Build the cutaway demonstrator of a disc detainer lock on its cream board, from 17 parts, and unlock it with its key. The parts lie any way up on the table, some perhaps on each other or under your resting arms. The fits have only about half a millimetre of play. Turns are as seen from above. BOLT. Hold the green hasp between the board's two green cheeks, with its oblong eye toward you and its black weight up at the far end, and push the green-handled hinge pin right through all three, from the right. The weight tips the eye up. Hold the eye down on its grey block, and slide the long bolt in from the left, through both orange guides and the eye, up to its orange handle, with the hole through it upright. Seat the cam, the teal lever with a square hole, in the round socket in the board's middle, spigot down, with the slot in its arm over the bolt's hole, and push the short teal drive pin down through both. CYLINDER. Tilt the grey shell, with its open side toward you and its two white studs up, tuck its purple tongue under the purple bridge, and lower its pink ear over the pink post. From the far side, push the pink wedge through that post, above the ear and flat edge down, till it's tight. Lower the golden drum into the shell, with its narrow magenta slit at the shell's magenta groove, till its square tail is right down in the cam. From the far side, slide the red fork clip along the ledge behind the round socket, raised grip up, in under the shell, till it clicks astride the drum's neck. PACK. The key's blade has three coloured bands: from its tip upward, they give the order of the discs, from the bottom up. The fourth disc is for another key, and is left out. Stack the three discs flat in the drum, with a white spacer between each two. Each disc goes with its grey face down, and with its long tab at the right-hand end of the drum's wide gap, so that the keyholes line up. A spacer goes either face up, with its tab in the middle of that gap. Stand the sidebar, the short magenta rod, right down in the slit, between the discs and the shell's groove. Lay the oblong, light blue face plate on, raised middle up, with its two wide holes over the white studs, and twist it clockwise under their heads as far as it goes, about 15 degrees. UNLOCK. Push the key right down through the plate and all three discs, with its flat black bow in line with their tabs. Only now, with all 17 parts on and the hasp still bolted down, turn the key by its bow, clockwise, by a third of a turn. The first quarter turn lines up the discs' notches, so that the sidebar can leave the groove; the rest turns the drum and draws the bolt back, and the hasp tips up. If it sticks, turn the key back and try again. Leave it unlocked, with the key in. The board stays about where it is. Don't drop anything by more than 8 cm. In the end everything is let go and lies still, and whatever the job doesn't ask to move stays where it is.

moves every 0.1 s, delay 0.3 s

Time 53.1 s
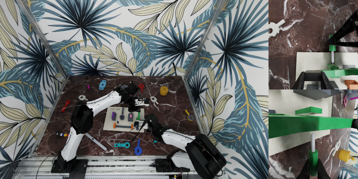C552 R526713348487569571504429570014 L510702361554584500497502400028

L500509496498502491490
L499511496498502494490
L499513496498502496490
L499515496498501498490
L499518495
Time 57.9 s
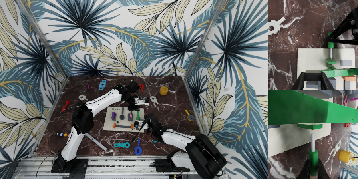C552 R526714348486570570504429571014 L509699360547588500496502400028

L504508496
L503508496
L504508496
L504507496
L503505496
L503500497
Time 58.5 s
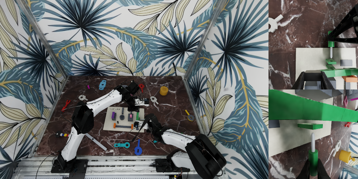C552 R526714348486570570504429571014 L508701360546589499496501400028

L502499498
L501498499
L500499498
L500499498
hold
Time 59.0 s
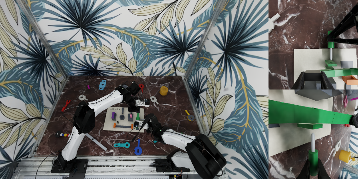C552 R526714348487570571504429571014 L509703360546589498495500400028

hold
hold
hold
hold
L500501499
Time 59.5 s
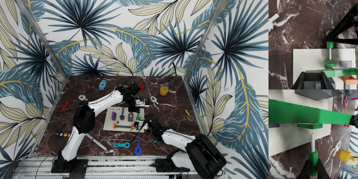C552 R526713348487570571504429571014 L509702359546589497495499400028

L501502497
L501502497
L500502497
L499502499
L499502500
L499505500
L499508500499499500490
L499507500
L501502502500499499490
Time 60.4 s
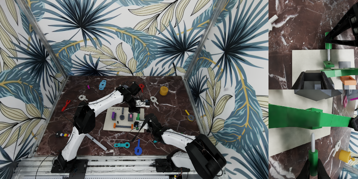C552 R526713348486569571504429570014 L510702358546589496494499400028

L502500503501499498490
L503497504
L503496505502499498490
L503497502501499499490
L503499500500499500490
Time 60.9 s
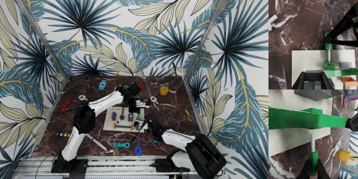C552 R526713348486569571504429570014 L510703359546589497494499400028

L502497502500499497490
L501494505500498493490
L501493507500498490490
L501491507501499488490
L501490506502499488490
L502489506503499487490
L502489506503500487490
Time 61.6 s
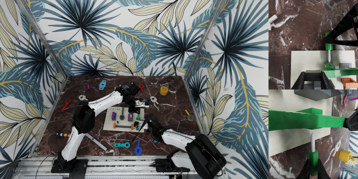C552 R526713348486569571504429570014 L510704359549587495495497400028

L501489507503500487490
L500489506503499487490
L499490506504499488490
L498490506504499490490
L498489507503499492490
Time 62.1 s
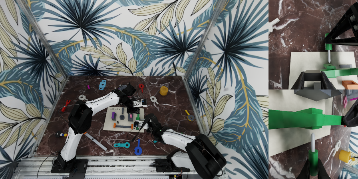C552 R526713348486569571504429570014 L509705359560580494495496400028

L499488506503499493490
L499489506503499494490
L499491506503499495490
L499492506503499496490
L499494505502499497490
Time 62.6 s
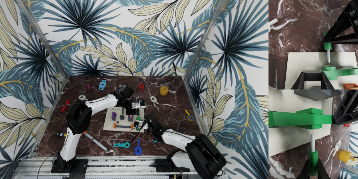C552 R526713348486569571504429570014 L508708358563577493495496400028

L498497505502499498490
L498498505
L499498504503499498490
L500497504504500499490
L499497505504500499490
L499496506504499500490
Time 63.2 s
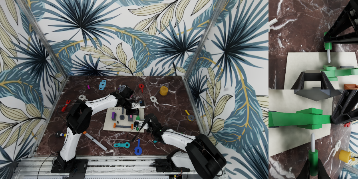C552 R526713348486569571504429570014 L508708358564576493495495400028

L499496506504499500490
L499496506504499500490
L499496506504499500490
L499496506504499500490
L499496506504499500490
L499497505504499500490
L499497505504499500490
L499497505504499500490
L499497504503500500490
L499499502
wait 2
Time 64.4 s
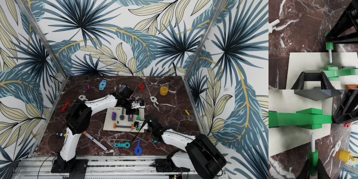C552 R526713348486569571504429570014 L508708359565576495495497400028

R497500500 L500499499
R494500500501499501490 L500498498
R494500500 L500498498
R495500500 L500498497
R497500499 L500499497
R498501499 L500499496
R498501499 L500499496
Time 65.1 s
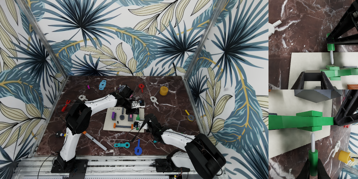C552 R525713348486569571504429570014 L508707359565576496495499400028

R498501499 L500499496
R499501499 L500499496
L500499496
L500499496
L500499496
L500500497
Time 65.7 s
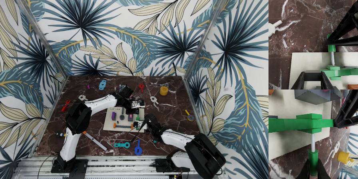C552 R524713348485569571503428570014 L508707359565576496495500400028

L500499497
L500500497
L500500497
L500500498
hold
hold
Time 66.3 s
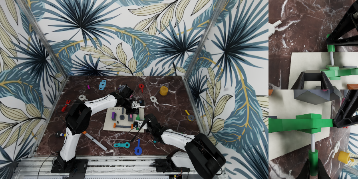C552 R524713348485569571504428570014 L508707359565576496495499400028

R500502499
R501502499499499500490
R501502500500498501490
R501502500
R499501501501498502490
R497500501
R496497503501498502490
R494495504
R493493505502499502490
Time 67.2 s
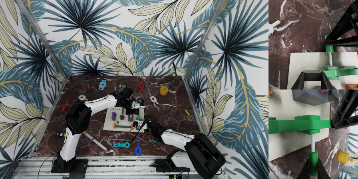C552 R524713348485568572505428569014 L508707359565576495495499400028

R491491506503499502490
R491491507503499503490
R488490507503499503490
R486490507503499504490
R485490507503499504490
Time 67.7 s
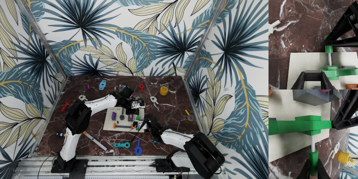C552 R524713349485568572504428569014 L508707358565576495494498400028

R500500500500500500490
hold
hold
hold
R506500500501499501490 L499500503
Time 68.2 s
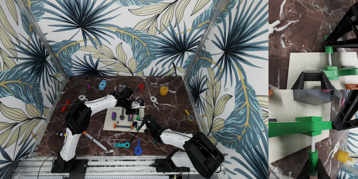C552 R524713348487568572504427569014 L508707358565576495494498400028

R510500500502498502490 L497500504500499499490
R513500499503497502490 L496500505
R512500499503496501490 L497500505
R505499499503496501490 L497500504
R501499499502496500490 L498500504
R496499499501497500490 L499500503
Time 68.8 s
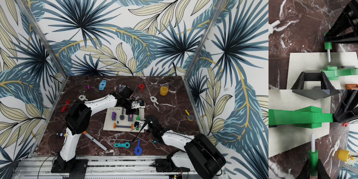C552 R527714348486567573505427568014 L508707358565576495494498400028

R494499499 L500500501
R493499499 L500501501
R492500499 L500500501
R490499500
R493498502
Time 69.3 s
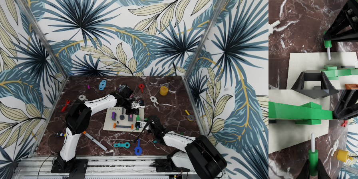C552 R527714348483565574504426567014 L508707358565576495494498400028

R496495504
R498494505
R498494505
R498495504
R498495504
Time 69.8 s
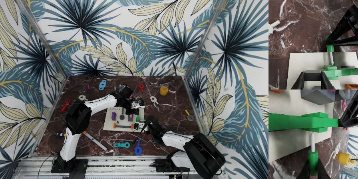C552 R525715347482567573502427568014 L508707358565576495494498400028

R499496503
R500497502
hold
hold
hold
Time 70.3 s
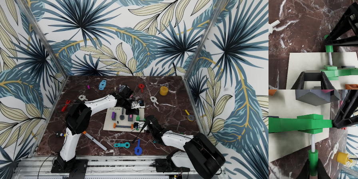C552 R524714348483565574504426567014 L508708358565576495494498400028

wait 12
R500501500501501500490
R497501500
R495500501
R494500502
R494500502
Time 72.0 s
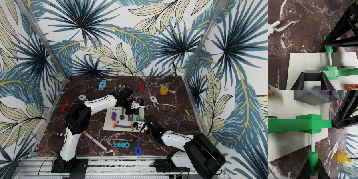C552 R524713348483565574504425566014 L508707358565576495495498400028

R493501502
R492501501
R490501501
R489501501
R487502501
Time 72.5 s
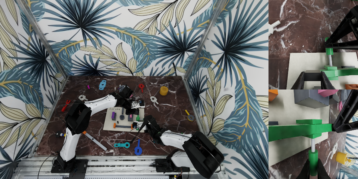C552 R523713348484565575504425566014 L508707358565576495495498400028

R500500500500500500490
R500500500
hold
hold
hold
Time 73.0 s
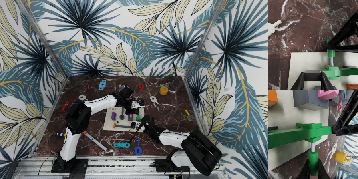C552 R521713348487564576504424565014 L508707359565576496495499400028

R496500501501499501490
R491499502503498502490
R488500503503497502490
R484500503503497503490
R478497502503494506490
R474494501502492508490
R472491501502491509490
R467488501503490511490
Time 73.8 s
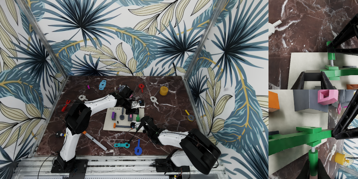C552 R519713349485563576503423564014 L508707359565576496495499400028

R463485501503489512490
R459483501503487513490
R459483501503487513490
R461483501503488513490
R475491499502492509490
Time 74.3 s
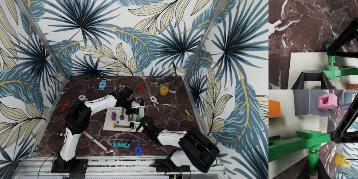C552 R518713349484562576503423564014 L508707359565576496495499400028

R485498497500495506490
R493503496499497503490
R496506495498498502490
R502509494498499500490
R506512494497501498490
R508513494497501498490
R502506497499501500490
R495499501501500502490
R495499501
R496500501
R496500501
R496500501
R496499501
R496499501
R496499501
R496499501
R497499501
R497499501
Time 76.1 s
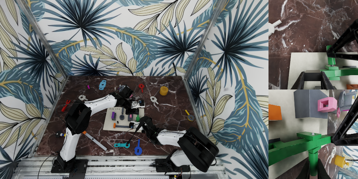C552 R517713349483562576503423564014 L508707359565576496495499400028

R497499501
R497499501
R494496502501498502490
R490493504502497504490
R483489504503495506490
R475485503504493509490
R470481503505491511490
R464477503506490513490
R461475503507488515490
R457472503508487516490
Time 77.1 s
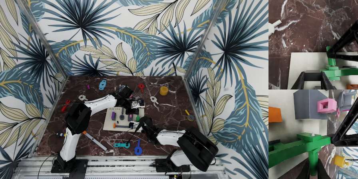C552 R517713349483562577504423563014 L508707359565576496495499400028

R459472503507487516490 L501499502
R460472503507488515490 L502499502
R474479501505492512490 L502499502
R485485500504495508490 L502499502
R490488500504496507490 L502499502
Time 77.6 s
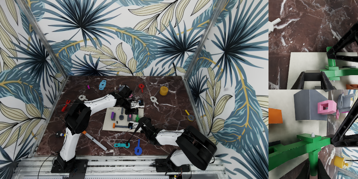C552 R515714349483561577504422562014 L507708359565576495496497400028

R495493499503498504490 L502499502
R499498498501499502490 L502499502
R502501498501500501490 L502499502
R505503498500501500490 L502499502
R508504498500502499490 L502499502
R511506497499502497490 L502499502
R510506497499502498490 L502499502
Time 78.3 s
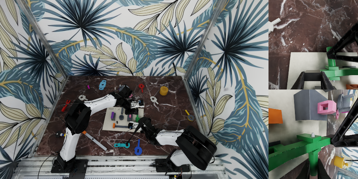C552 R515714349483561578504422562014 L507708359565576495496497400028

R506502499500501499490 L502499502
R503499501501501500490 L502499502
R503499501 L502499502
R503499501 L502499502
R503499501 L502499502
R503499501 L502499502
R503499501 L502499502
R503499501 L502499502
R503499501 L502499502
R503499501 L501499502
R503499501501501500526 L498498502500499500514
R503499501501501499526 L494496501
R503500500501501499519 L493497501499498501522
R505503499 L486505499497497506512
R505504498 L483509497496497508506
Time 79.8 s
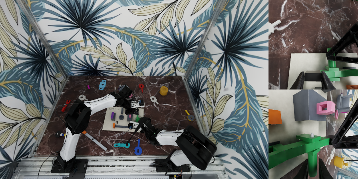C552 R515713349482560578505421561029 L508706359567574495494498400035

R505504498 L482511497496497509500
R505504498 L481512497496497509500
R504504497 L481513498496496510500
R504504497 L481513497496496510500
R503504497 L483512498497497509500
